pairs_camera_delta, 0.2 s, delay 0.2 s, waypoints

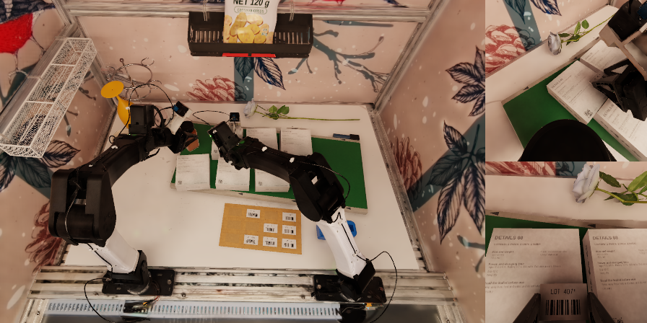R -23 -67 987, 3 -26 97, 100 1 -3, 44. L -173 -93 902, 62 -18 76, 67 62 -41, 43. Camera 886, 1 -54 -84

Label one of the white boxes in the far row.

R: position x=-7 y=+7 z=+9 rotation rx=-0.1 ry=-1.2 rz=+0.7 grip=-10 | L: position x=-4 y=-15 z=+1 rotation rx=+0.7 ry=+0.4 rz=-0.3 grip=-42
